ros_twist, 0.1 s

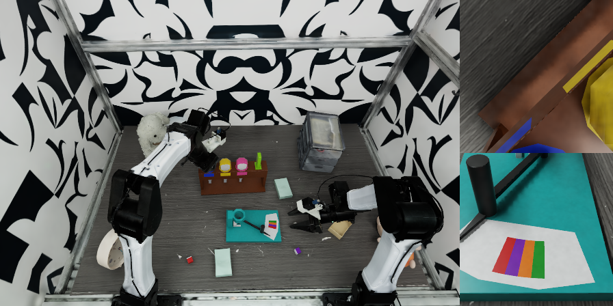R 263 -155 34, 2 91 -41, 100 -2 1, 45. L 430 138 137, 25 -23 -94, -68 -73 0, 41. Camera -124 68 889, 63 -1 -78, -1 -100 0

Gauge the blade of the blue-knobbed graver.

right_twist: {linear: {x: 0.000, y: 0.000, z: 0.000}, angular: {x: 0.00, y: 0.00, z: 0.00}}
right_gripper: {position: 0.046}
left_twist: {linear: {x: 0.000, y: 0.000, z: 0.000}, angular: {x: 0.00, y: 0.00, z: 0.00}}
left_gripper: {position: 0.041}
